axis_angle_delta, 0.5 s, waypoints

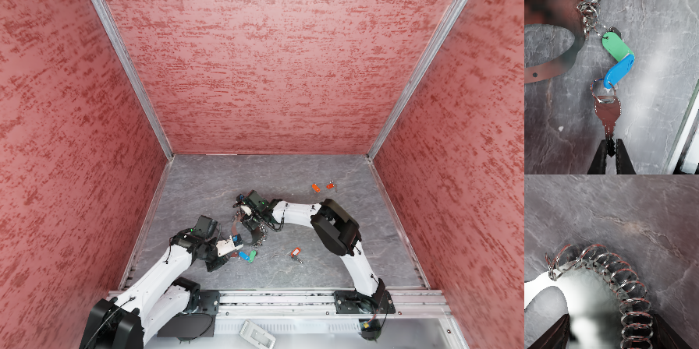R 332 110 14, 33 38 -86, 75 -66 -1, 68. L 140 193 64, 11 -41 -91, -93 -37 6, 7. Camera -121 66 883, 63 -1 -77, -1 -100 1

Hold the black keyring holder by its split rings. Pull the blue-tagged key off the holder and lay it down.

right position: 0.2 -0.8 -0.4; rotation: -0.66 0.24 -0.71 2.1; gripper: 2.8
left position: 1.2 0.0 1.3; rotation: -0.05 -0.98 0.16 3.3; gripper: 0.0
